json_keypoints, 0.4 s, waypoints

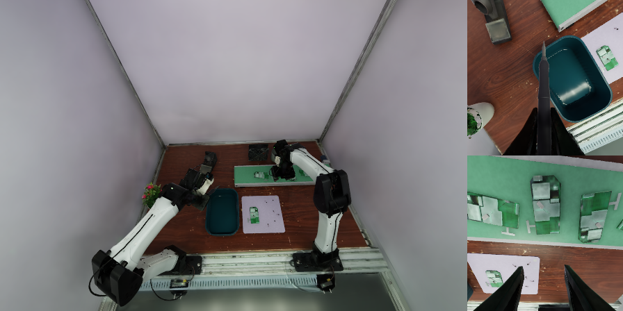R 383 -206 96, 3 0 -100, 8 -100 0, 55. L 236 193 181, 36 -14 -92, -52 -85 -7, 16. Camera -106 35 898, 64 1 -77, -2 -100 -3
{"right": {"points": [378.9, -205.7, 215.5, 379.9, -168.4, 95.4, 386.1, -243.3, 95.7]}, "left": {"points": [192.2, 210.4, 291.9, 226.6, 177.6, 180.2, 245.4, 208.7, 182.8]}}

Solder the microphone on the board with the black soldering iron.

{"right": {"points": [452.8, -204.8, 194.9, 449.3, -166.8, 74.8, 459.6, -242.6, 74.9]}, "left": {"points": [234.3, 282.5, 266.3, 295.1, 245.8, 169.0, 304.3, 263.5, 170.1]}}
